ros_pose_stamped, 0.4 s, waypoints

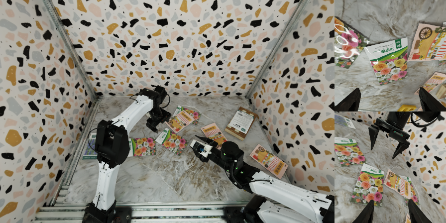R 277 -81 174, 71 64 -28, 66 -49 56, 49. L 398 78 127, 3 -23 -97, 71 -68 18, 82. Camera -55 61 795, 64 -2 -77, -1 -100 1
right_pose: {position: {x: 0.2771, y: -0.0805, z: 0.1744}, orientation: {x: -0.624, y: -0.502, z: -0.598, w: 0.032}}
right_gripper: {position: 0.0494}
left_pose: {position: {x: 0.3984, y: 0.0784, z: 0.1273}, orientation: {x: 0.915, y: 0.387, z: -0.029, w: 0.113}}
left_gripper: {position: 0.0816}

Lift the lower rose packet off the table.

right_gripper: {position: 0.0498}
left_pose: {position: {x: 0.3938, y: 0.1501, z: 0.1086}, orientation: {x: 0.789, y: 0.611, z: -0.042, w: 0.048}}
left_gripper: {position: 0.0950}
